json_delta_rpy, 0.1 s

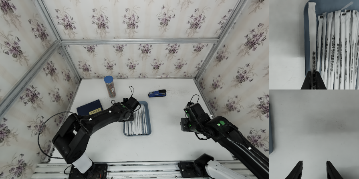R 204 -245 166, 46 -4 -89, -9 -100 0, 40. L 302 106 69, 37 2 -93, 2 -100 -2, 7. Camera -60 51 789, 65 -1 -76, -2 -100 0

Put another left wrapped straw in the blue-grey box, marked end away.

{"left": {"rotation": {"roll": 0.1, "pitch": 0.1, "yaw": 0.2}, "grip": 0.05}}
